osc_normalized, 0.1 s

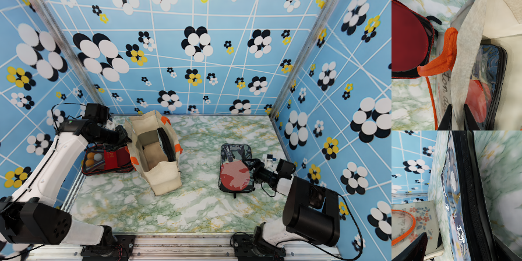R 326 -309 59, 67 60 -43, -23 -39 -89, 75. L 359 249 228, 42 -28 -87, 42 -78 45, 13. Camera -46 -52 798, 64 0 -77, 0 -100 0

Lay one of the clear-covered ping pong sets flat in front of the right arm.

[-0.016, -0.066, 0.000, -0.004, -0.002, -0.001, -0.64, 0.000, 0.000, 0.000, 0.000, 0.000, 0.000, 0.84]
